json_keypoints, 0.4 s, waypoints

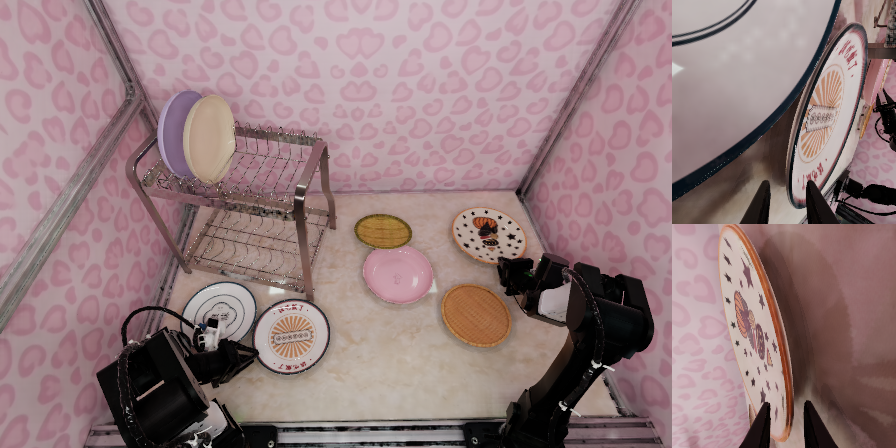R 437 -408 30, 86 11 -50, -50 -5 -86, 21. L 181 280 32, 37 -69 -62, 31 -54 78, 28. Camera -116 64 895, 64 0 -77, -1 -100 -1
{"right": {"points": [333.9, -420.8, 90.6, 447.1, -406.7, 48.0, 426.4, -408.6, 12.3]}, "left": {"points": [135.8, 362.6, 106.7, 188.2, 267.2, 50.6, 173.2, 292.8, 13.4]}}

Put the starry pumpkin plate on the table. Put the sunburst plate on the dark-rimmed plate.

{"right": {"points": [349.5, -419.0, 84.4, 463.5, -407.0, 42.9, 442.2, -408.7, 6.0]}, "left": {"points": [145.2, 352.6, 97.7, 199.6, 258.2, 42.2, 185.3, 283.4, 5.1]}}
